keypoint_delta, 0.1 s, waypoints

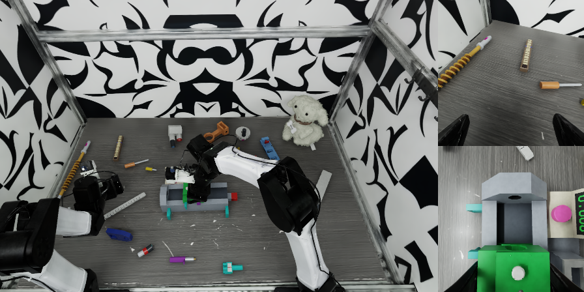R -98 789 454, -46 89 -1, -2 0 100, 68. L -416 789 500, -25 44 86, 95 -6 31, 90. Camera 861, 0 77 64, 100 0 0

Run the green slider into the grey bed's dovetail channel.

R500500500502500478500501521 L500500500
